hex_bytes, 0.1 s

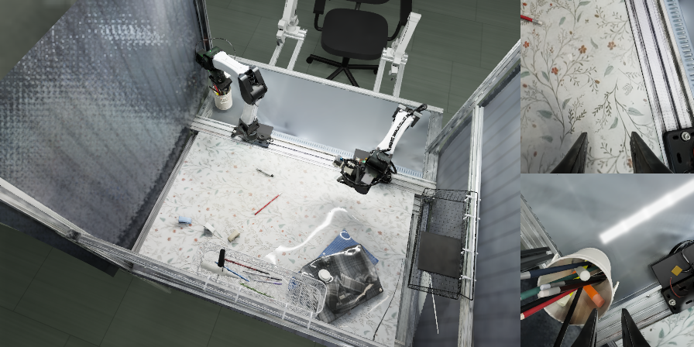R -170 1287 1116, 18 97 17, 66 0 -75, 24. L 362 1323 648, -50 82 27, 48 0 88, 38. Camera 1448, 0 89 45, 100 0 0

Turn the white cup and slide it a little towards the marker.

7F680583A800800800BEA800800800800800800977
